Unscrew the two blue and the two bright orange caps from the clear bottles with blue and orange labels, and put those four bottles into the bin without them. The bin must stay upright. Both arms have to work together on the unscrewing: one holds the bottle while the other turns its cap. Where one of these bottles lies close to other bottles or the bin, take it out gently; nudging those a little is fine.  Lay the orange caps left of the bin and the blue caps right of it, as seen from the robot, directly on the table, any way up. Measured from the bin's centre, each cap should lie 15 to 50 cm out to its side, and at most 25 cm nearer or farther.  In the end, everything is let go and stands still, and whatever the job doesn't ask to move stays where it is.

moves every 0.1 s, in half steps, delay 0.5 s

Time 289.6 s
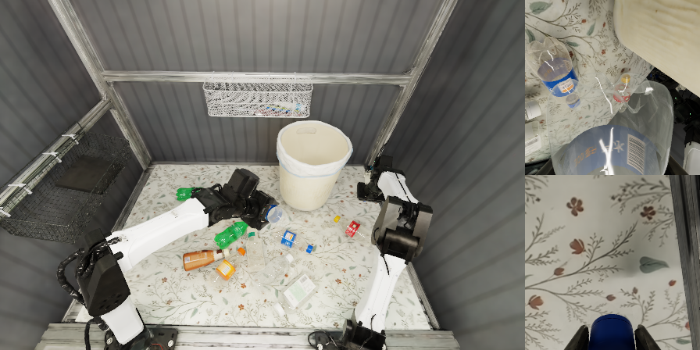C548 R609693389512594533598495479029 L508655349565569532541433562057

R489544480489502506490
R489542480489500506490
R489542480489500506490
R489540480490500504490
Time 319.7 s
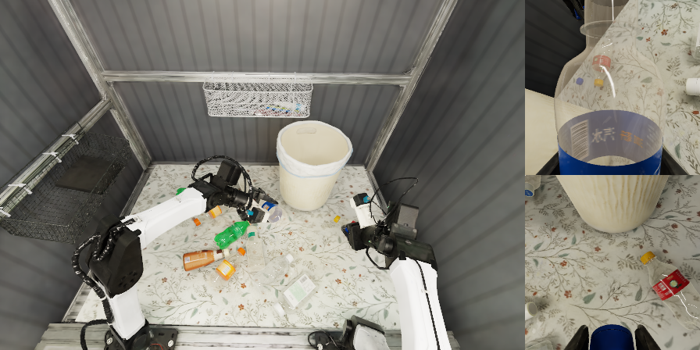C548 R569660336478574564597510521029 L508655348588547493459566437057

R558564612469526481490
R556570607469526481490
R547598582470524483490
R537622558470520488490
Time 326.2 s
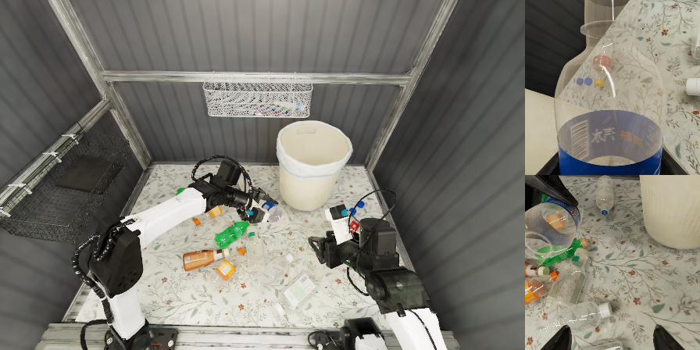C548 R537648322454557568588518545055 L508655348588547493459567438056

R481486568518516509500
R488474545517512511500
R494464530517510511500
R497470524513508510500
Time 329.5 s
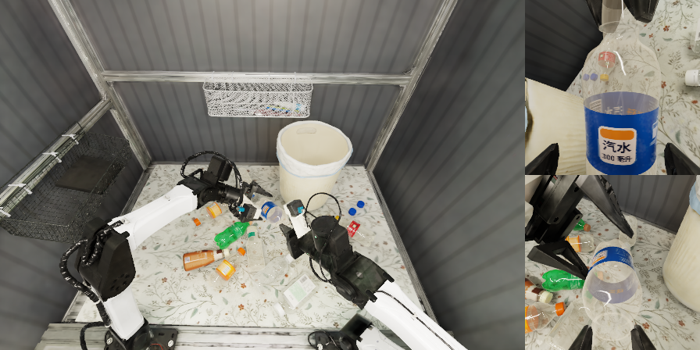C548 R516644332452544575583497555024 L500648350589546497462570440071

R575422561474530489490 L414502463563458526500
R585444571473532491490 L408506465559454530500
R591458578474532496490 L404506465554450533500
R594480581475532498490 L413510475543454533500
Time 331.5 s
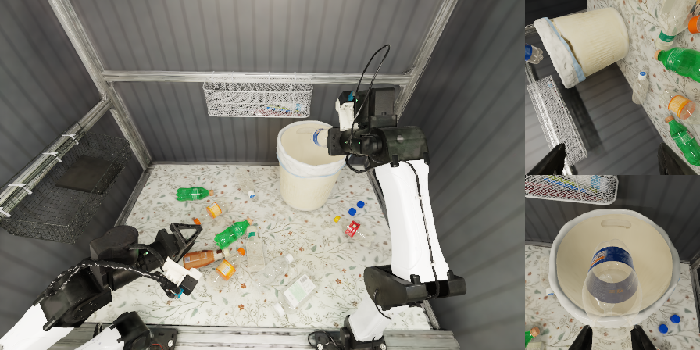C548 R551599372491559580599499512024 L455636319561543566451586489066

hold
hold
hold
hold
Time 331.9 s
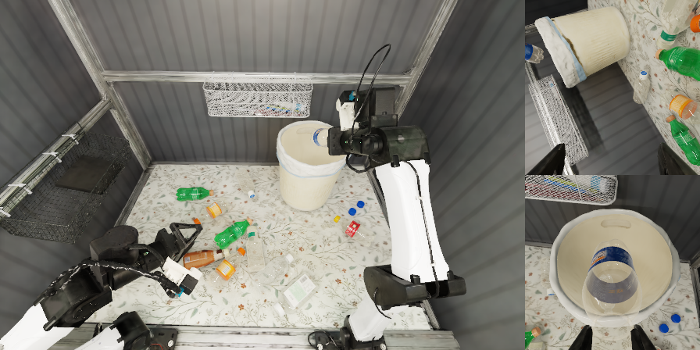C548 R551599372491559580599500511024 L455636319561542567451587490066

R498514516498500499490
R497530533494500500490
R495550554492500499490
R494562567490500498490
R494552562494498500490
R494550562494498498490
R493546564496498498490
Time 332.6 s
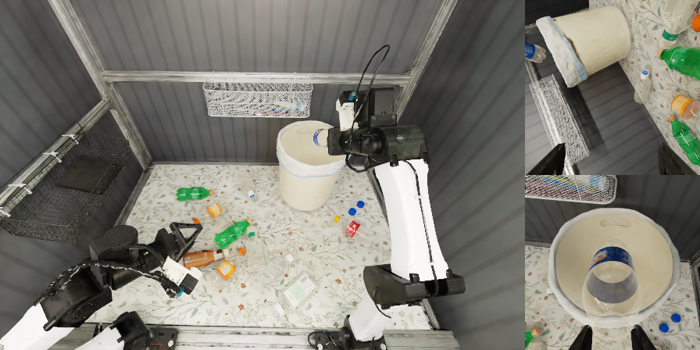C548 R551600373491560580599500511024 L455636319561542567452587490066

R493538560
R494542558499498497490
R494546556499500497490
R495544554497500497490
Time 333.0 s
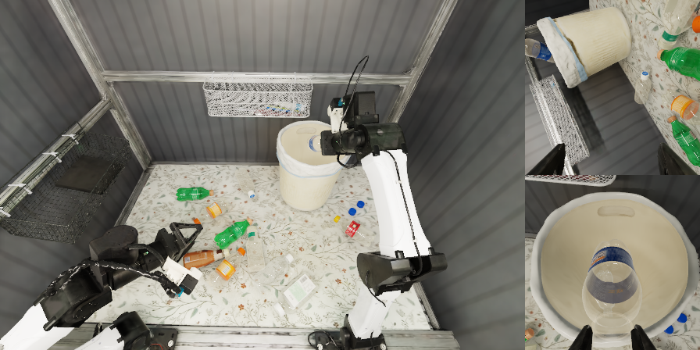C548 R550611382492566574599500511024 L455636319562542567452587490066

R497552555495500496490
R498554553493500495490
R500552543493500495490
R501558541492500493490
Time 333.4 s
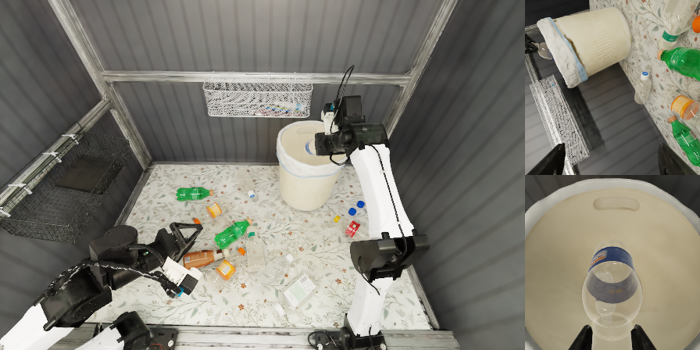C548 R550621390492570571599500511024 L455636319562542567452587490066

R502566538489500489490
R504560534490500487490
R507570525486498481490
R511580511480496475490
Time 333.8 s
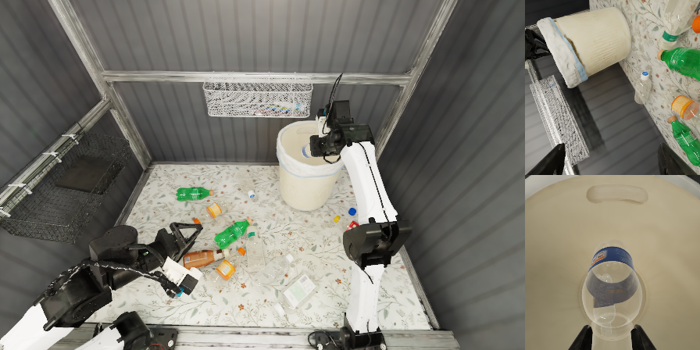C548 R549631399493574567599500511024 L455636319562542567452587490066

R512572503480496475490
R516570502480500479490
R515564500483502484490
R514558497484502487490
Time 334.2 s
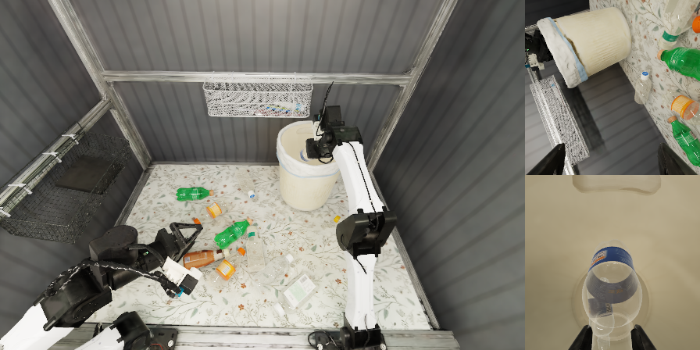C548 R549641406494577563599499510024 L455636319562542567452587490066

R514550497485502490490
R512546496487502490490
R509540495488502493490
R506534491490502494490
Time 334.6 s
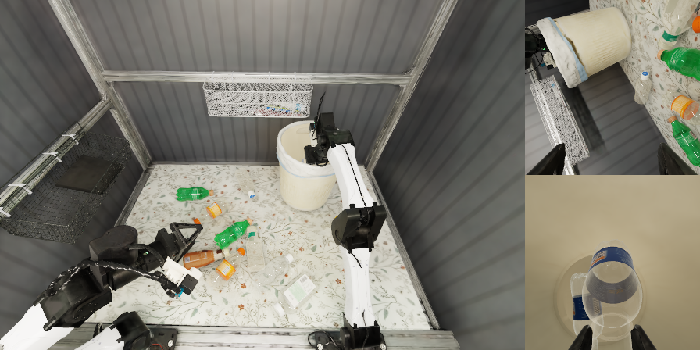C548 R551653408501583556599492511024 L455636319562542567452587490066

R505532493490502494490
R505538493490502494490
R505540493487502495490
R503538493489502495490
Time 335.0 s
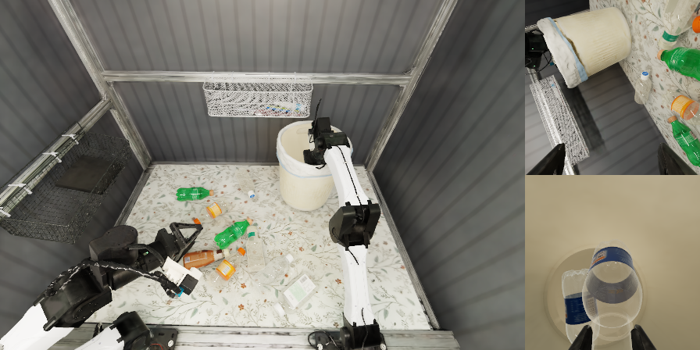C548 R552659409503585552599490510024 L455636319562542567452587490066

R505532493491502496490
R504522491491502494490
R503516493493502495490
R503514493493502495490
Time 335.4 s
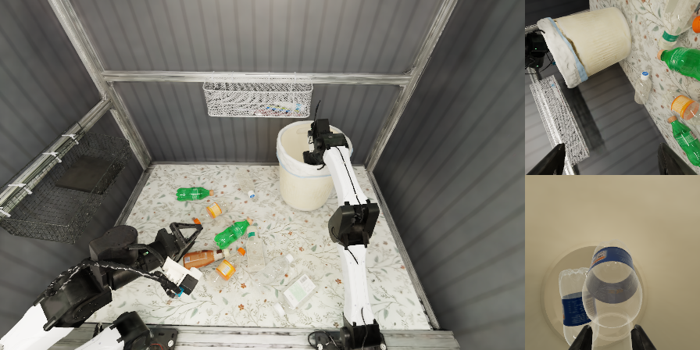C548 R552661409504586551599490510024 L455636319562542567452587490066

R503514493493502495490
R504512491493502495490
R504510491495502496490
R502506494
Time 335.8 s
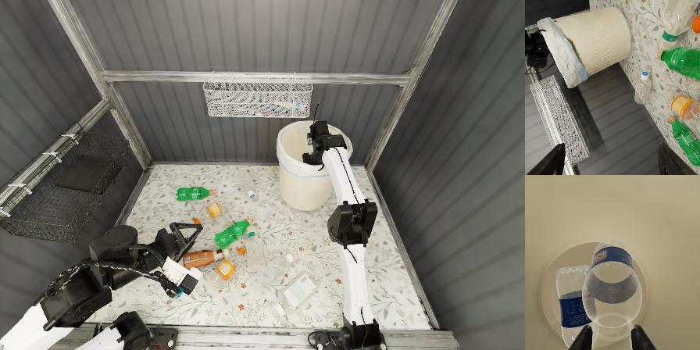C548 R552664409504587549599490510024 L455636319562542567452587490066

R502504496
hold
hold
hold
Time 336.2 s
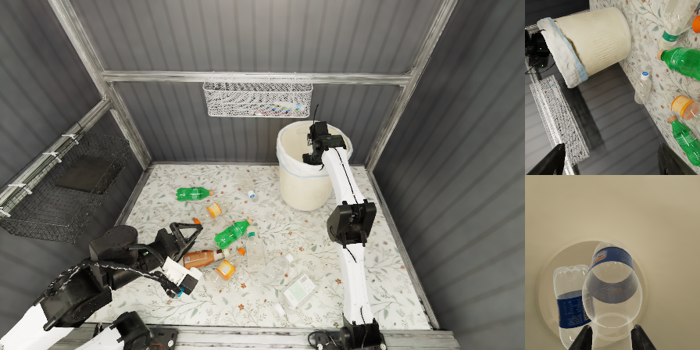C548 R553665409505588547599489509024 L455636319562542567452587490066

hold
hold
R500496500
R500494500
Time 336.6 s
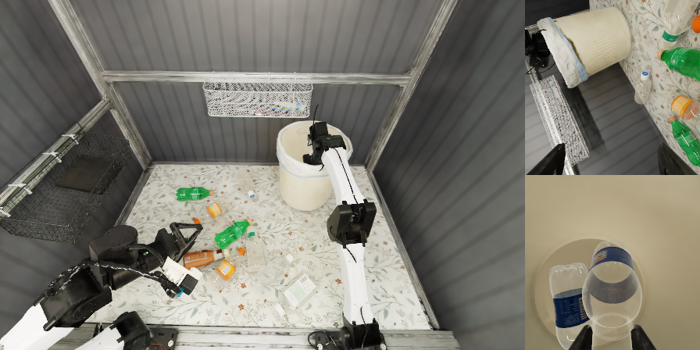C548 R553666409506588547599488509024 L455636319562542567452587490066

R498494499
R498494499
R499490502
R500482504
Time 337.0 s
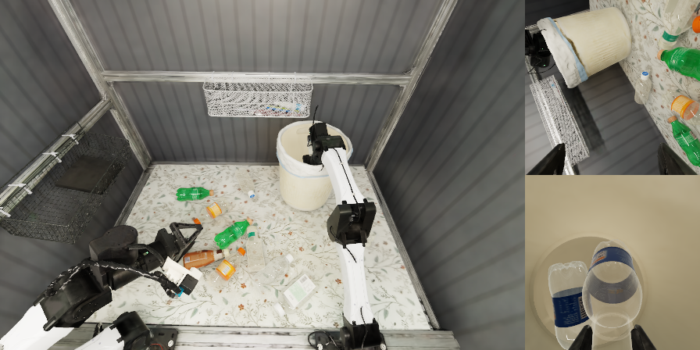C548 R553667408507589546599488509024 L455636319562542567452587490066

R500480504506500500490
R498480506
R498480504506500500529
R498480504506500500528
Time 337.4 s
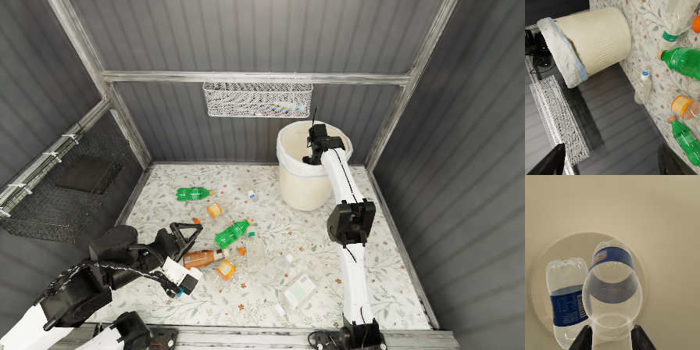C548 R553669407507590544599488509024 L455636319562542567452587490066

R501484503504500502524
R500488500
R498472504508498501500
R494462504511494500500
R486432498519490501500
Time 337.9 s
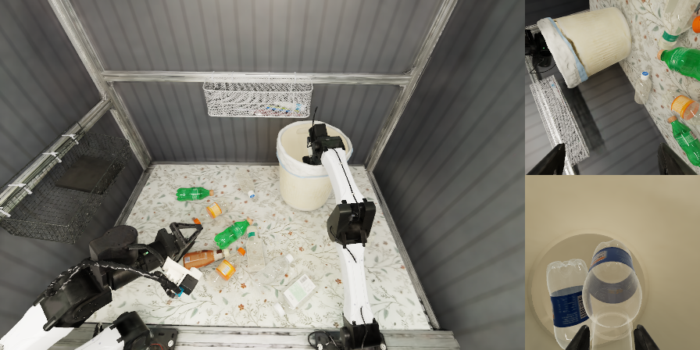C548 R553668408507589545599488509039 L455636319562542567452587490066

R477402499527488502500
R477386488528490511500
R474382483528492520500
R478398459519494523500
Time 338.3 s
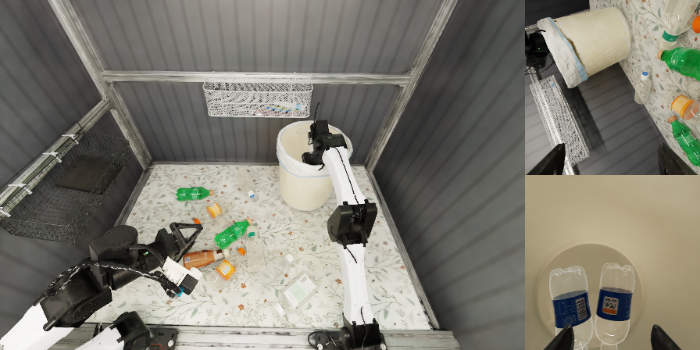C548 R553663409506587550599488508051 L455636319562542567452587490066

R484412439513494520500
R476416427515496517522
R465412426517494516523
R432438429513496516512
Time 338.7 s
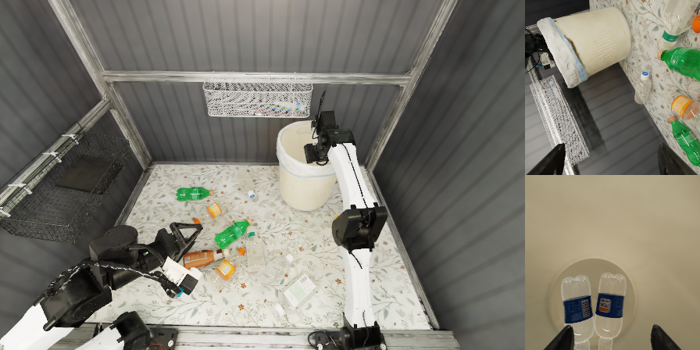C548 R552646408503579562599489508051 L455636319562542567452587490066

R396466436506496517500
R367510439495498517500
R364536447487500516500
R374554453482508517500
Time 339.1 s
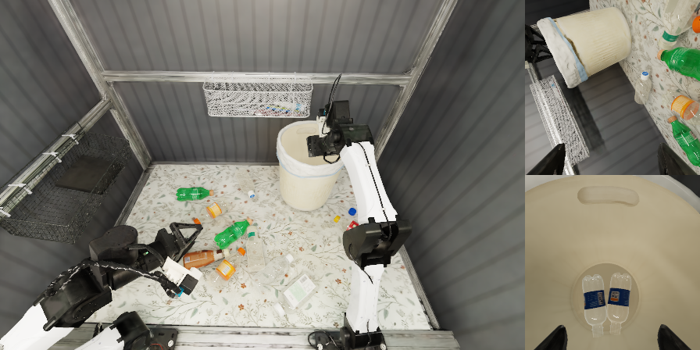C548 R551627396497572569600496509067 L455636319562542567452587490066

R382556456482512518500
R385570458480518522500
R386580462477520525500
R391594477474526533500
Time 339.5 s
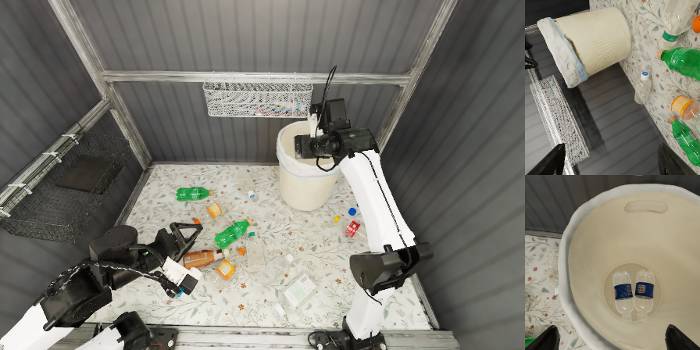C548 R534617383487567573599504514073 L455636319562542567452587490066

R393602491474530537500
R394624506470536542500
R391646514466538542500
R385658518461538543500
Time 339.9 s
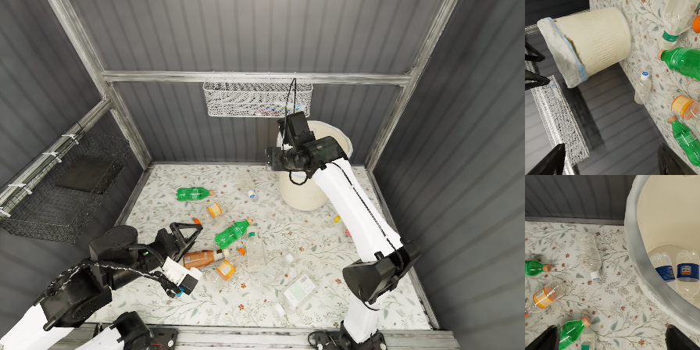C548 R512623373481572567598515512073 L455636319562542567452587490066

R383660517460538544500
R381654512460538544500
R380652508458538545500
R382652504456538545500
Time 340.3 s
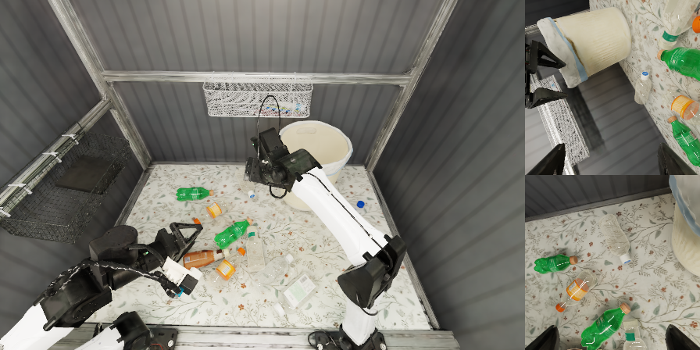C548 R496633368475574562594534497073 L455636319562542567452587490066

R383656500455538542500
R399636500460534535500
R411612501464530531500
R440570504476520521500
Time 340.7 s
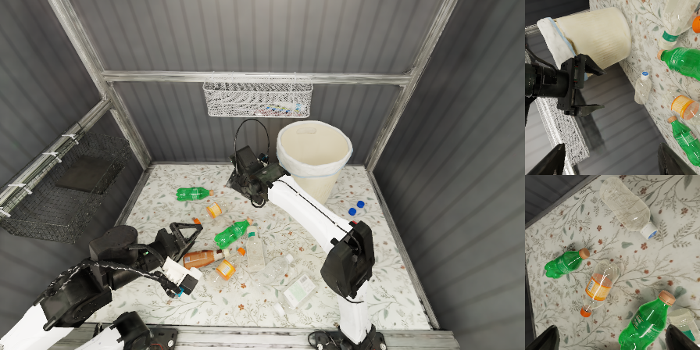C548 R480651369470578554582550473073 L455636319562542567452587490066

R464544505486512514500
R482536501491506505500
R487540499493502501500
R488542497494498498500
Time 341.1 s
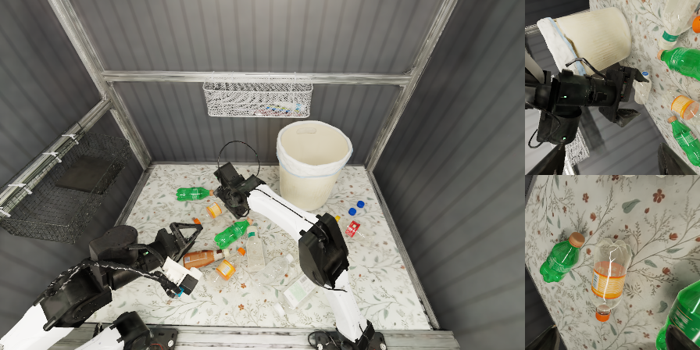C548 R465671369464582544565556449073 L455636319562542567452587490066

R491542496495496496500
R493542497493496495500
R493538495493496495500
R497524497
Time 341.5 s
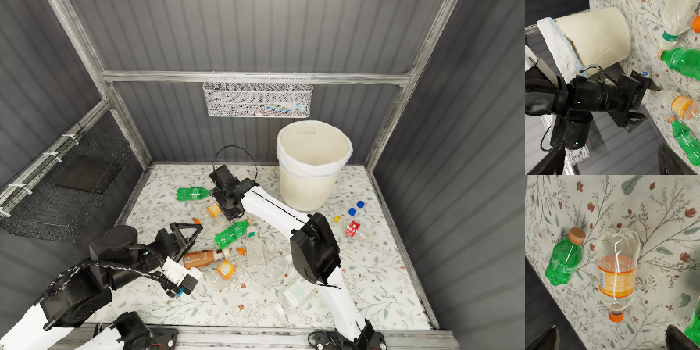C548 R460673369461581543556558441073 L455636319562542567452587490066

R499502497
R501490498
R500490500
R500490500
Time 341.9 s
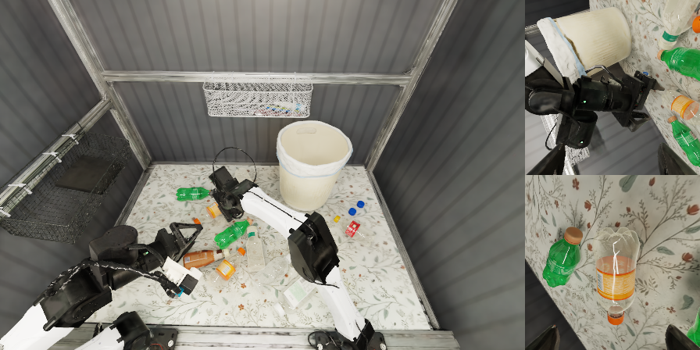C548 R459676370461582542556557440073 L455636319562542567452587490066

R501490498
R503494499
R503498497
R503498497
R503498497
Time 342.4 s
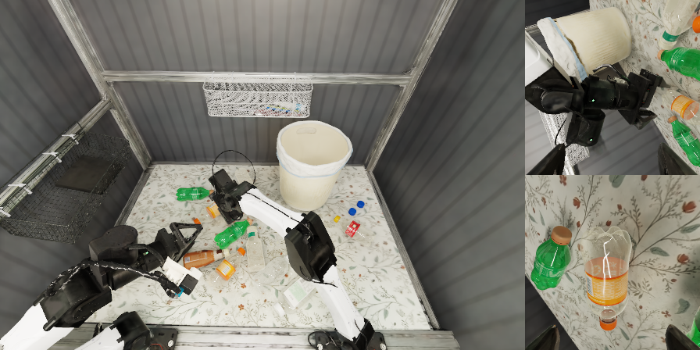C548 R459679369461583540557556439073 L455636319562542567452587490066

R503498497
R503498499
R503498499
R503496499
R503496499
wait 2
R485512505502502501495
R468526511502502501495
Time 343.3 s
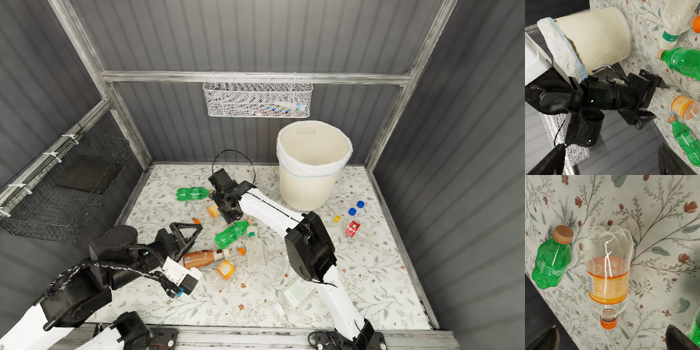C548 R459679369461583540557556440073 L455636319562542567452587490066

R452548522
R444572536
R453600541497506497500
R463608543496506494500
R473590541497506497500
R480570533499506497500
R489556526499506497500
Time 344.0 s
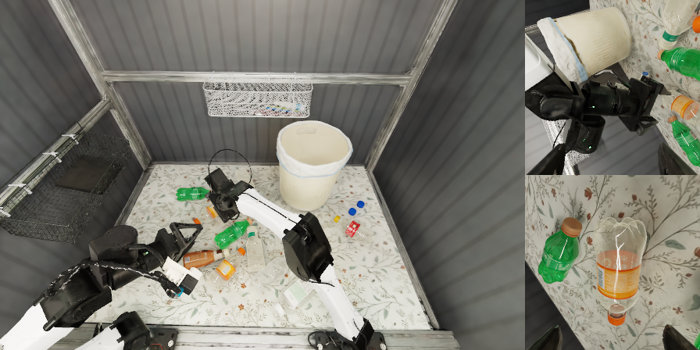C548 R454678370459581541557558442069 L455636319562542567452587490066

R494550521499506497500
R497550518497506497500
R500552515498506495500
R502548512496506494500
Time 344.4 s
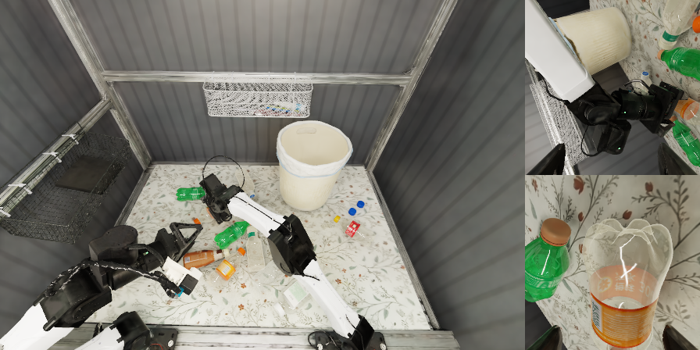C548 R447690375460582540557557441069 L455636319562542567452587490066

R505546509496506494500
R506540507497506497500
R508540507497506497500
R508542507497506497500
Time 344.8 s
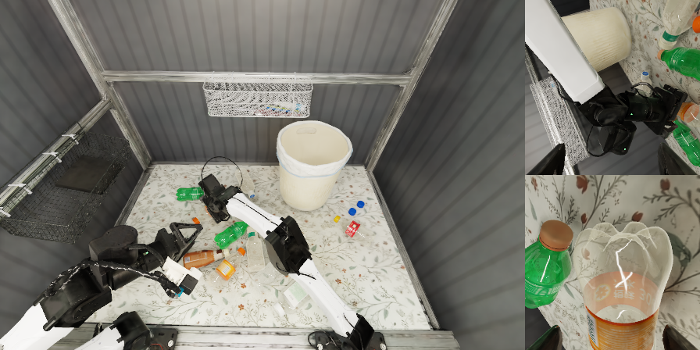C548 R445692378459581541557558442069 L455636319562542567452587490066

R506536507497506497500
R506536507497506497500
R504532506
R502520505
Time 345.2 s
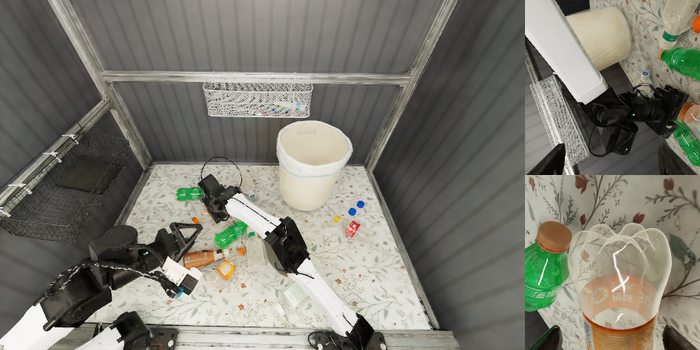C548 R445693378459582541557558442069 L455636319562542567452587490066

R501506503
R498492504
R498492504
R499492502
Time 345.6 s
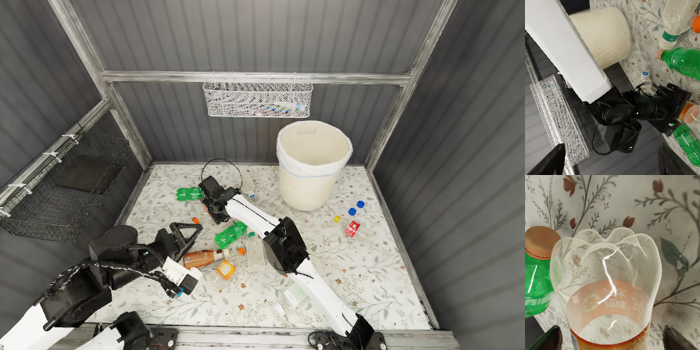C548 R445697378461583541557556440069 L455636319562542567452587490066

R499494502
R498494499
R498494499
R500496500
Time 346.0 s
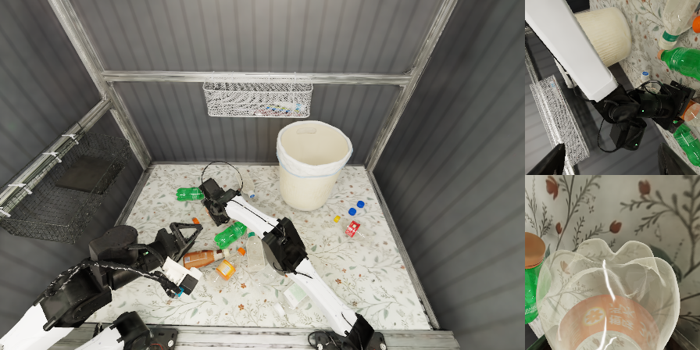C548 R445699378462583540556555439069 L455636319562542567452587490066

R499496502
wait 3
R503506497
R503506497
R503506497
R503504497
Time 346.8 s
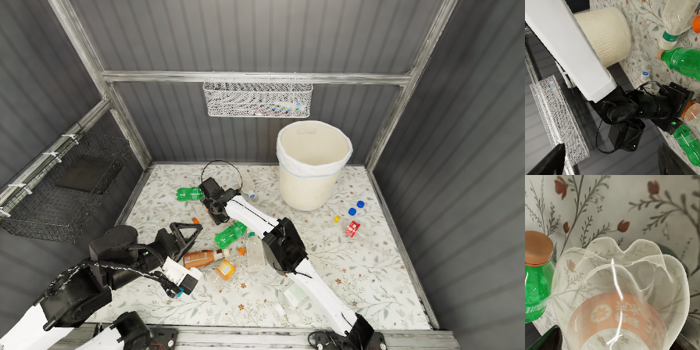C548 R445698379461582541556557439069 L455636319562542567452587490066

R497504501500498500500
R496504505502498501500
R493504506502498501495
R493504508502498501495
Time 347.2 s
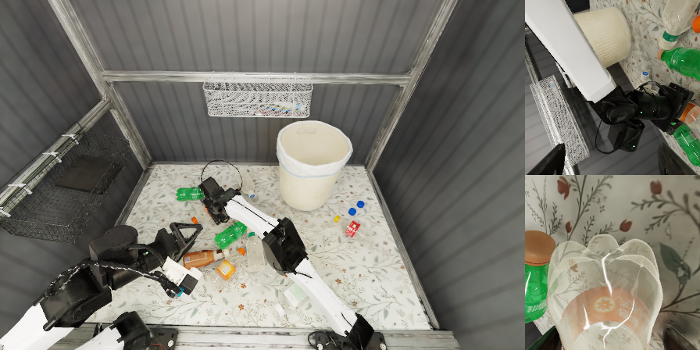C548 R445698379461582541556557439069 L455636319562542567452587490066

R493504506502498501460
R497502501500498500460
R498500499500498500460
R498500499500498500460
R498500499500498500460
R509480489
R520458478
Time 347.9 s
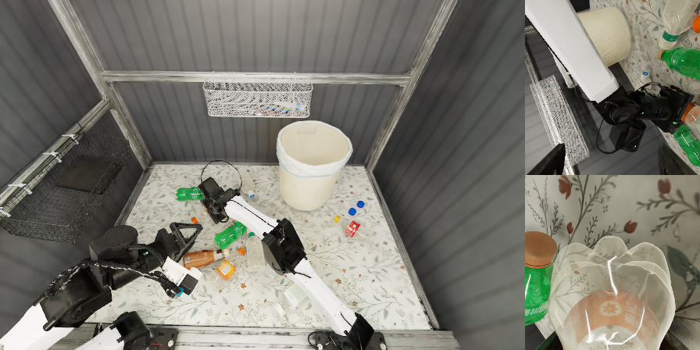C548 R444698380461582542555557440059 L455636319562542567452587490066

R537426457
R549390442
R551358443505500504490
R549334449509500510490
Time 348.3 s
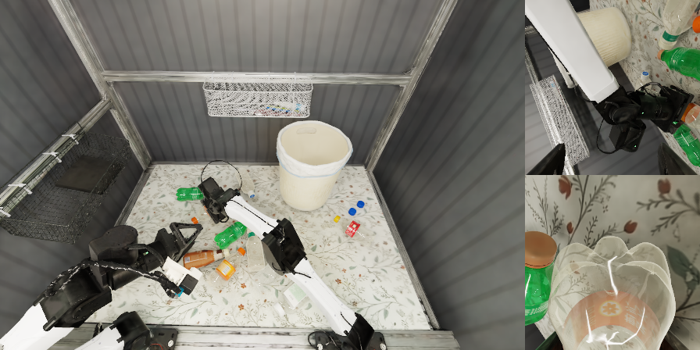C548 R444698380461582542556557440059 L455636319562542567452587490066

R556338443508500518490
R565356431502500522490
R571382421495500535490
R565390420491500548490
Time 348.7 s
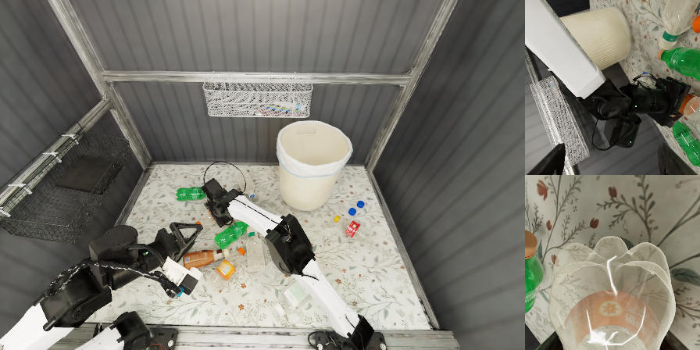C548 R451695373464585538558552438059 L455636319562542567452587490066

R568396422487500559490
R563394424486498568490
R547400433487496564490 L511508511
R531410439490494556490 L521514524
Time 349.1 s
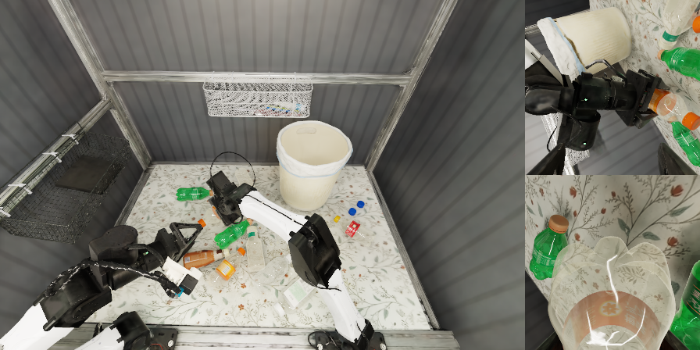C548 R460675362460583538556555439059 L455636319562542567452587490066

R505430461496492542490 L531522534
R493452474497492529490 L537524541
R486466486501494520490 L528518531
R491474490500496515490 L517512518
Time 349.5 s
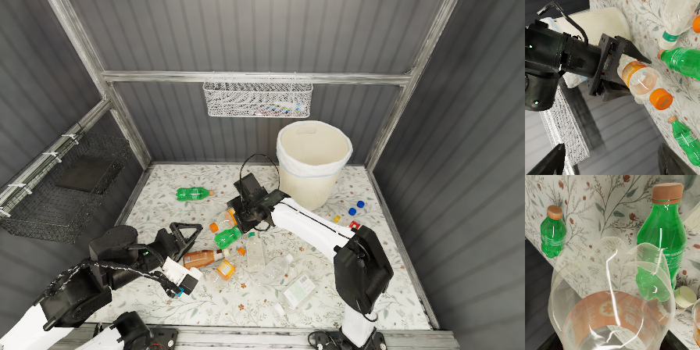C548 R476665350445577532543559432059 L455636319562542567452587490066

R495476491502498512490 L507506509
R497476492502498512490 L504504506
R499478493503500510490 L503508503
R499478497503500508490 L503508503
